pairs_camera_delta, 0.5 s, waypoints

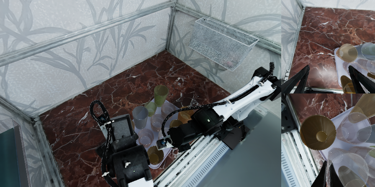R 131 241 636, -43 58 69, -31 -81 49, 8. L -103 181 528, -40 13 91, 73 -55 40, 94. Camera 759, 0 -60 -80

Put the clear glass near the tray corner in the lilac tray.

R: position x=+1 y=+12 z=+16 rotation rx=+0.1 ry=+1.3 rz=-1.0 grip=-5 | L: position x=+0 y=+0 z=+0 rotation rx=-0.1 ry=+0.0 rz=+0.0 grip=+1
